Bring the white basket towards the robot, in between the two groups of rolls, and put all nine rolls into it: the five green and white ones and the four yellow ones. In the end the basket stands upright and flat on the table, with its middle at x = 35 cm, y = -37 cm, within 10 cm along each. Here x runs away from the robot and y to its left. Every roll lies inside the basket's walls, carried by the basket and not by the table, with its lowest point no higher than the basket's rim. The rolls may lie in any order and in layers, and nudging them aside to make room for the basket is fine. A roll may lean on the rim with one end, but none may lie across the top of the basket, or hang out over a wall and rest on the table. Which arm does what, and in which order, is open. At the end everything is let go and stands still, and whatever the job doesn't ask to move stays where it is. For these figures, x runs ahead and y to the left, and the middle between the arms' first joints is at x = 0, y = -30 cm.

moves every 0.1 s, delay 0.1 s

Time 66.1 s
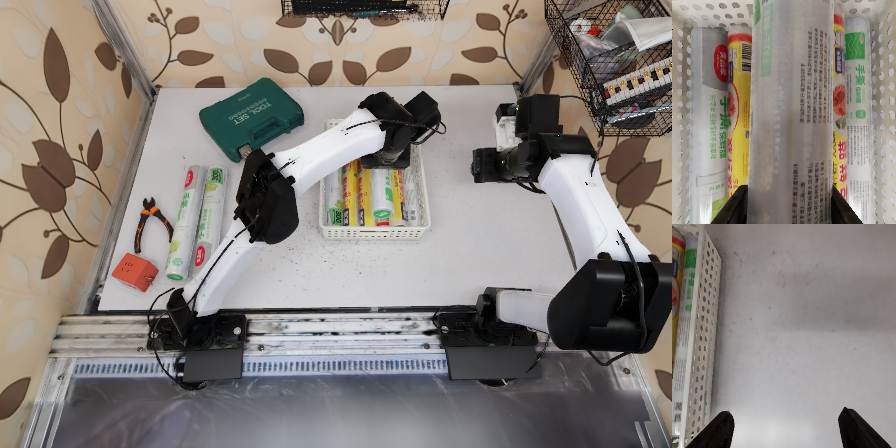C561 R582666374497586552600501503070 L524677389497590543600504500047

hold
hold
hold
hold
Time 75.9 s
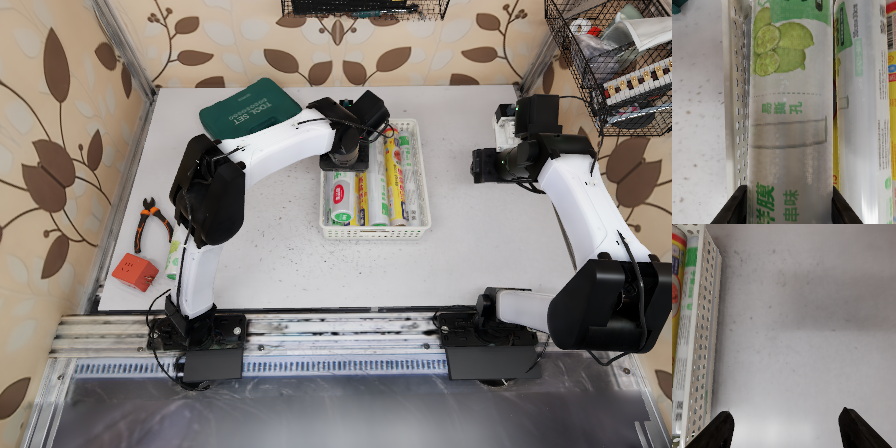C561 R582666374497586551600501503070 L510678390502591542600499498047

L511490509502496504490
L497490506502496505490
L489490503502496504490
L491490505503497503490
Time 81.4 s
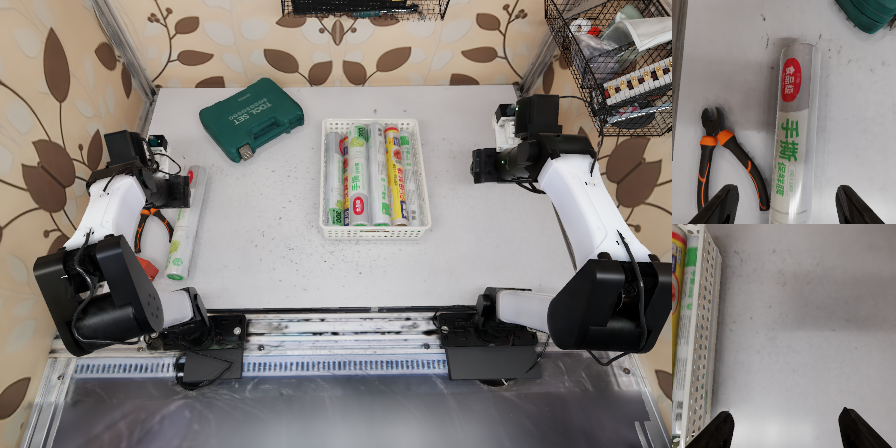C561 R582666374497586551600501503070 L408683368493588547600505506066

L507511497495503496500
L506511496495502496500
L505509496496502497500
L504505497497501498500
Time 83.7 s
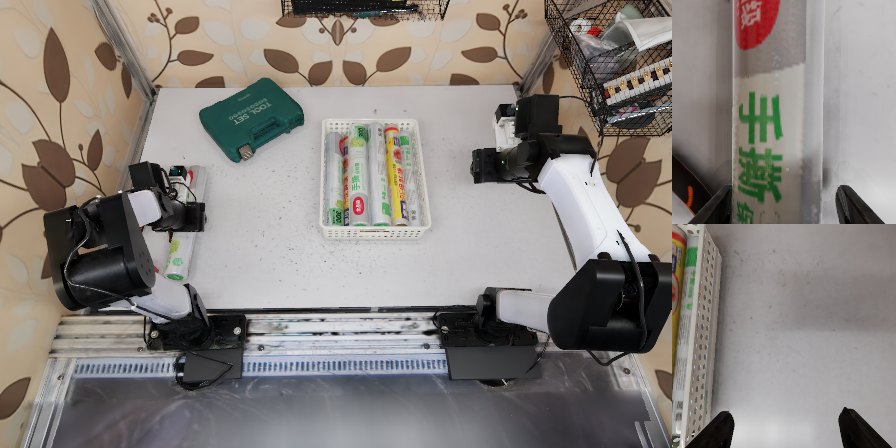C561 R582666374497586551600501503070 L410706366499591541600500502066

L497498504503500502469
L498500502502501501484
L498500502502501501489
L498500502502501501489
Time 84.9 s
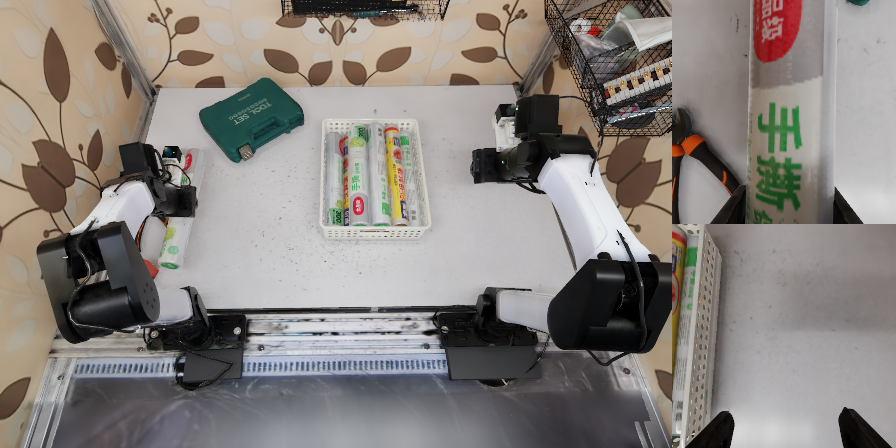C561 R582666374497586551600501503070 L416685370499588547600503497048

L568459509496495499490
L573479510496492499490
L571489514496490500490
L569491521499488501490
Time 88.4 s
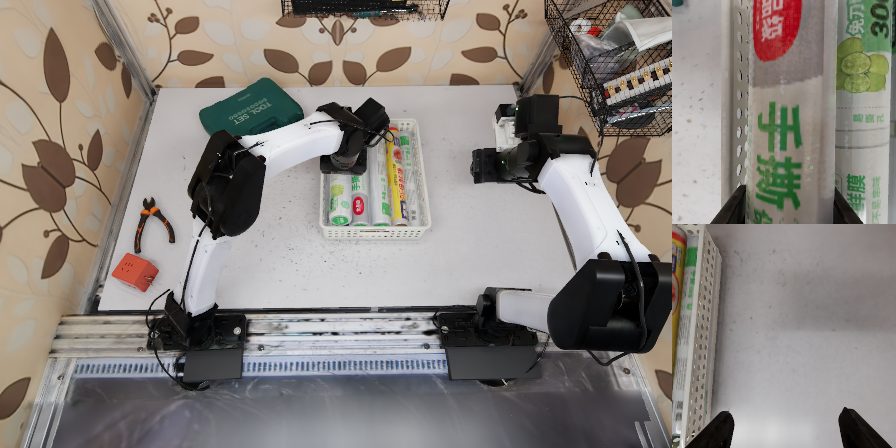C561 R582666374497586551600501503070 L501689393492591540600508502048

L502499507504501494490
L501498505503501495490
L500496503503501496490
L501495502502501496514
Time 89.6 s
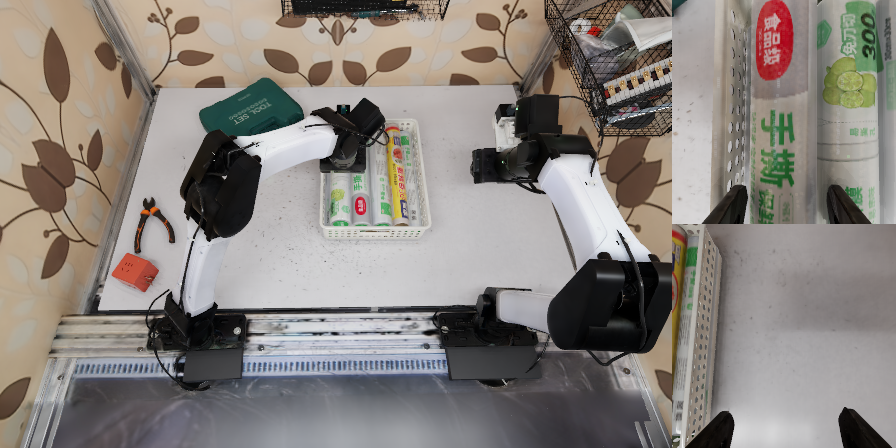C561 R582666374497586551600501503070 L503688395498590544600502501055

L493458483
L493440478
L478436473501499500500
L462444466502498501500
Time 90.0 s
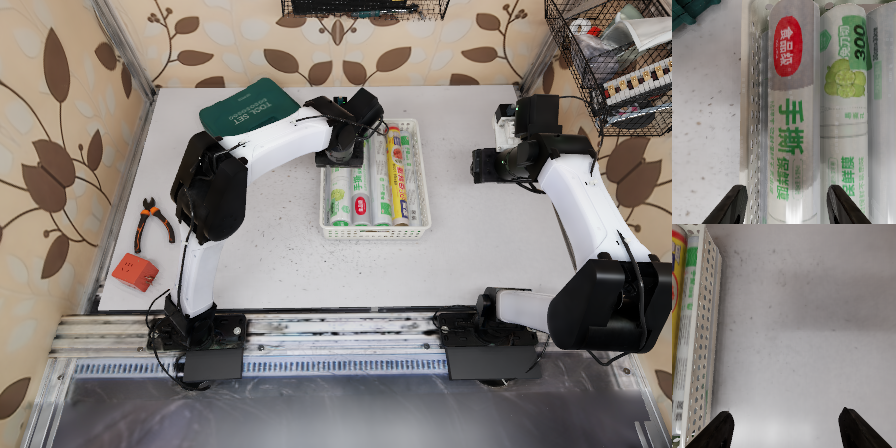C561 R582666374497586551600501503070 L500673391499589545600501500054

L440470463501497503509
L427494466500497505509
L424509473501497505510
L427509481503497504505
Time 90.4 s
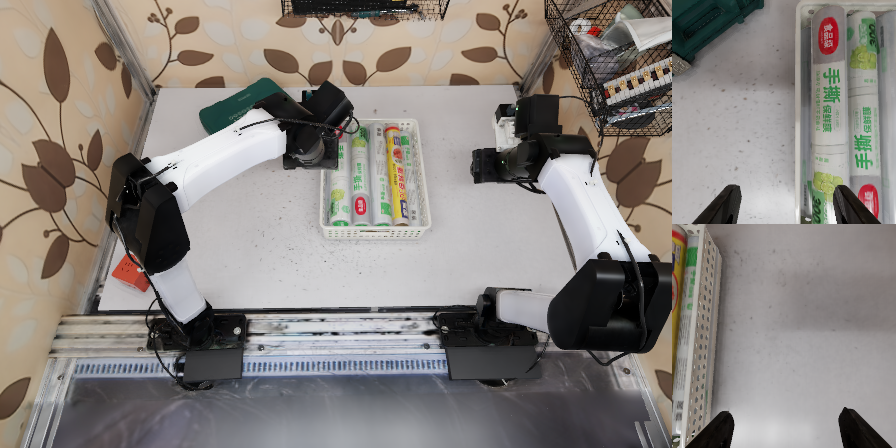C561 R582666374497586551600501503070 L479665377497589546600501503065

L446504488505499502505
L461500492505500500500
L481500499503501500500
L493502502
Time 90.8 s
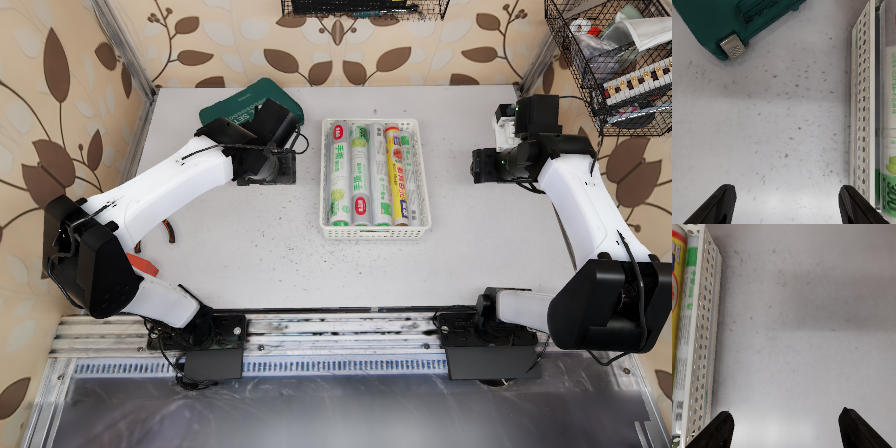C561 R582666374497586551600501503070 L463665371496587550600501506069

L501503504
L502504503
L501504503
L501505503
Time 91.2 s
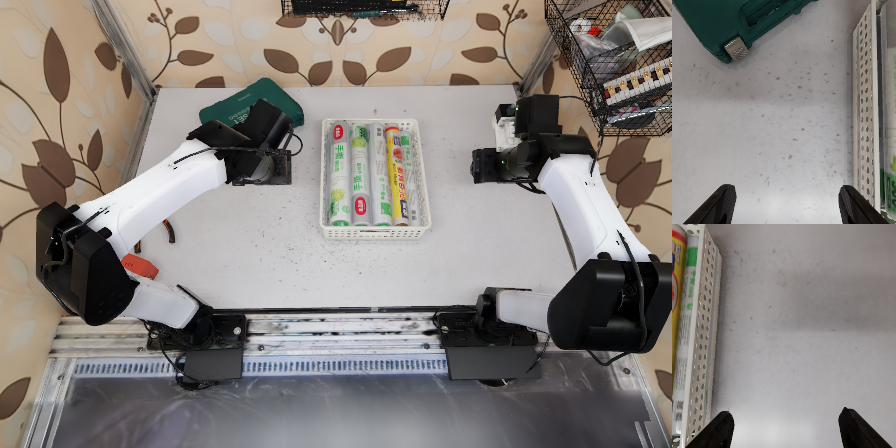C561 R582666374497586551600501503070 L463665372497586550600501505069

L500505502
L500504502
L500502501
hold
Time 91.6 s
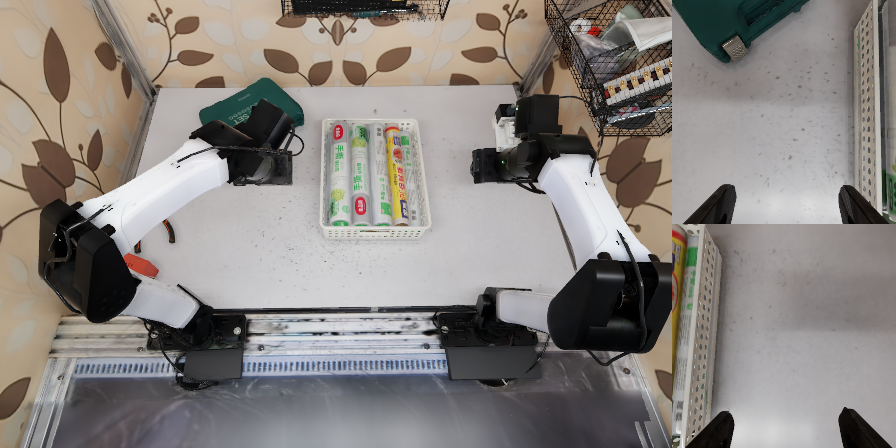C561 R582666374497586551600501503070 L463666372496587549600502504069

hold
hold
hold
hold
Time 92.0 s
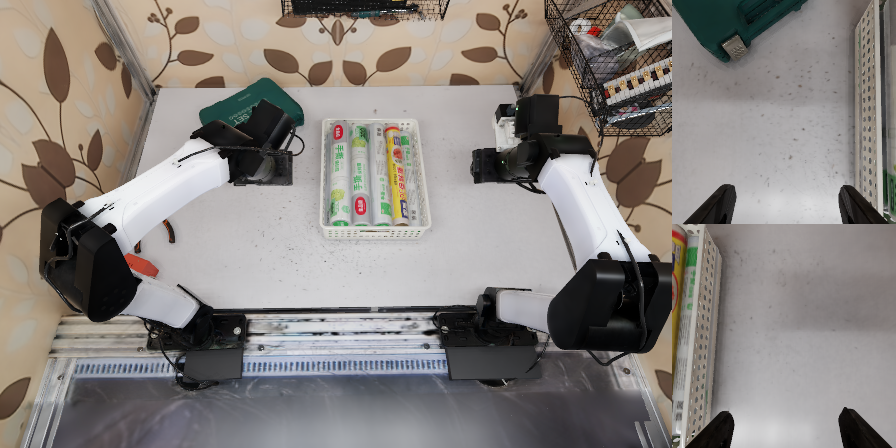C561 R582666374497586551600501503070 L463666372496587549600502504069

hold
hold
hold
hold
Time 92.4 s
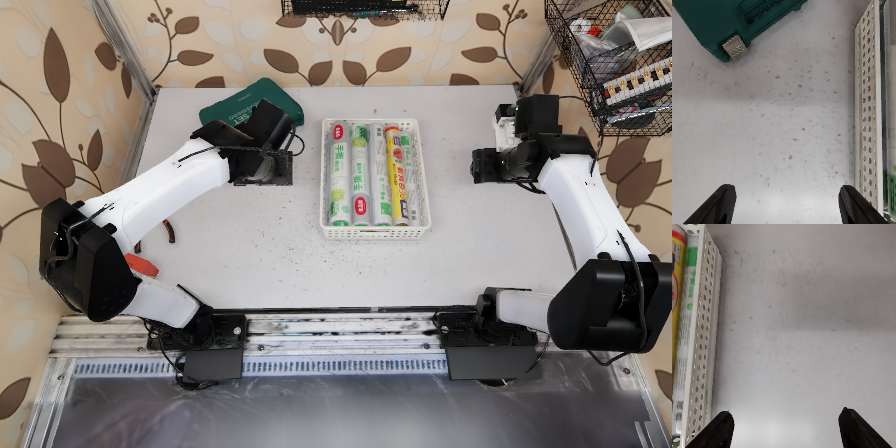C561 R582666374497586551600501503070 L463666372496587549600502504069

hold
hold
hold
hold
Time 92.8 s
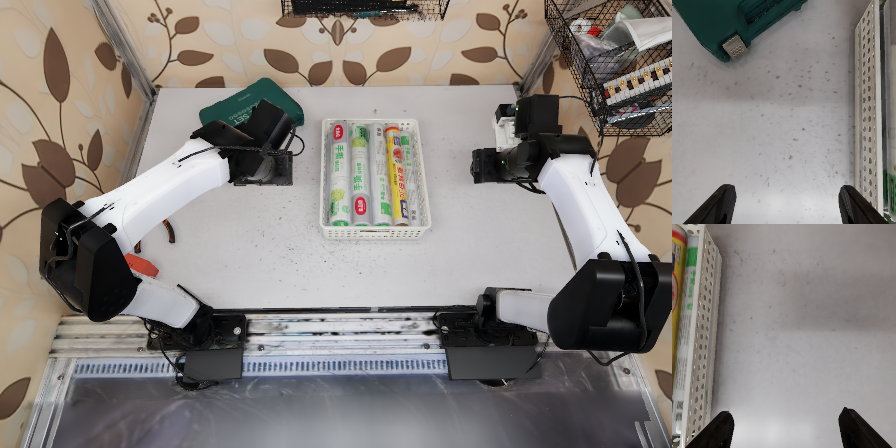C561 R582666374497586551600501503070 L463666372496587549600502504069

done
